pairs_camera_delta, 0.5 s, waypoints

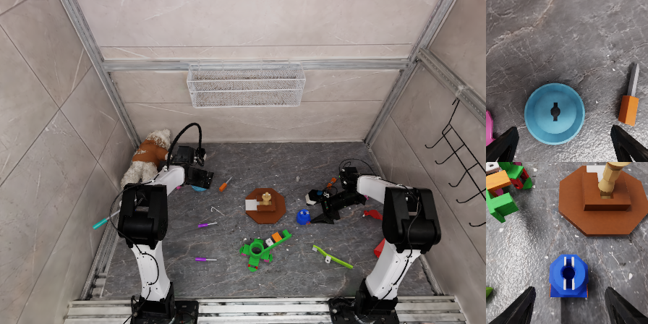R 264 193 932, -71 46 54, -2 -77 64, 71. L -181 71 1027, 17 17 97, 96 20 -21, 93. Camera 897, 0 -64 -77

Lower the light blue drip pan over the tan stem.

R: grip=+1 | L: position x=-10 y=+5 z=+3 rotation rx=-1.0 ry=-2.3 rz=-0.3 grip=+1
